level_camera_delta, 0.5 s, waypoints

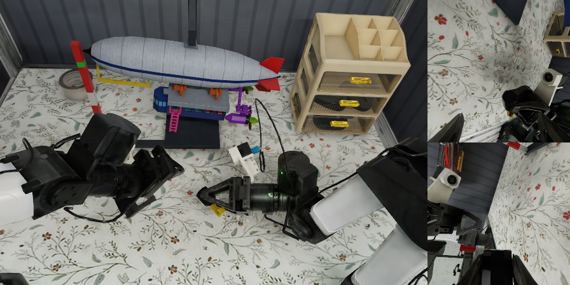R 19 595 337, -98 18 10, 20 92 32, 29. L -70 546 334, 55 73 40, 65 -68 35, 82. Camera 696, 4 78 63, 100 -5 0

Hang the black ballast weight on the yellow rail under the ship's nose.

R482493486557488498489 L450507474446481514501
